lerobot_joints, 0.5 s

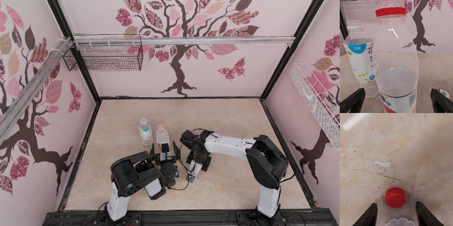R joints 47 110 73 -54 0 -105, 235 -59 30, 0 -1 -100, 49 87 -1, 57. L joints -58 112 24 84 -65 -2, 308 107 116, 99 14 -1, 14 -99 -2, 93. Camera -137 74 874, 65 0 -76, -1 -100 -1
{"right_j1.pos": 46.8, "right_j2.pos": 109.6, "right_j3.pos": 73.3, "right_j4.pos": -54.2, "right_j5.pos": 0.4, "right_j6.pos": -104.7, "right_grip.pos": 61, "left_j1.pos": -57.8, "left_j2.pos": 111.9, "left_j3.pos": 24.1, "left_j4.pos": 84.3, "left_j5.pos": -65.0, "left_j6.pos": -1.9, "left_grip.pos": 100}

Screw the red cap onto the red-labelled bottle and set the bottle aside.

{"right_j1.pos": 46.9, "right_j2.pos": 110.6, "right_j3.pos": 71.4, "right_j4.pos": -51.5, "right_j5.pos": 0.3, "right_j6.pos": -103.6, "right_grip.pos": 60, "left_j1.pos": -53.5, "left_j2.pos": 113.5, "left_j3.pos": 25.9, "left_j4.pos": 85.2, "left_j5.pos": -59.6, "left_j6.pos": -1.3, "left_grip.pos": 100}
